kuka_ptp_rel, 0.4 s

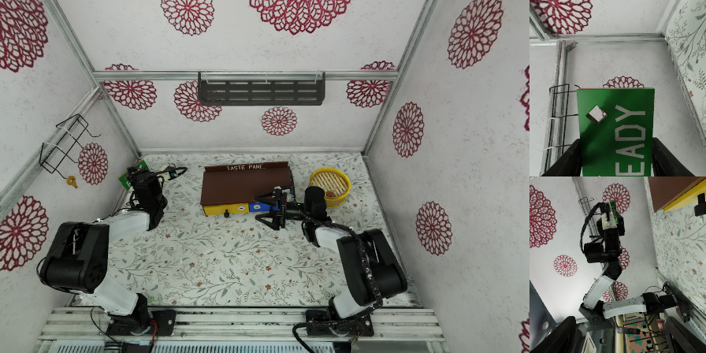R joints 15 90 35 48 -66 101, 291 -59 218, 13 99 -4, -26 0 -97, 78. L joints -5 93 44 38 -49 84, 432 388 213, 73 68 -13, -11 -6 -99, 60. Camera -139 -87 894, 64 1 -77, 0 -100 -1

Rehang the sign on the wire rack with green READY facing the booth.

R: GRIP(79.0)
L: PTP_REL {A1 3.18, A2 9.69, A3 9.64, A4 2.22, A5 -10.14, A6 2.05}
L: GRIP(50.2)
